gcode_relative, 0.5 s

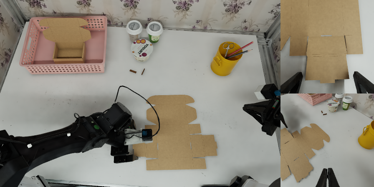R 249 -340 179, 53 63 -57, 76 -65 -1, 0. L 171 15 38, -2 -54 -84, -100 1 2, 87. Camera -24 -2 842, 44 0 -90, -1 -100 0

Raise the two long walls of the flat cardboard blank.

T2 G91 G1 X3.2 Y-9.7 Z-3.9 A8.0 B-0.2 C1.5 S87.2
